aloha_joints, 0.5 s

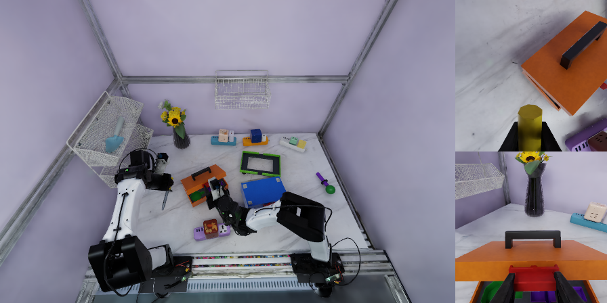R joints 68 116 56 51 38 5, 290 133 136, 86 49 -13, 49 -87 1, 40. L joints 13 73 64 -59 20 18, 287 306 175, 43 -26 -87, -22 -96 18, 20. Camera -128 63 874, 64 -1 -77, -2 -100 0
[0.219, 1.273, 1.115, -1.023, 0.346, 0.311, 0.22, 1.183, 2.021, 0.973, 0.899, 0.659, 0.084, 0.43]

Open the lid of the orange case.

[0.219, 1.273, 1.115, -1.023, 0.346, 0.311, 0.05, 1.098, 1.955, 1.459, -0.058, 0.488, 0.283, 0.37]
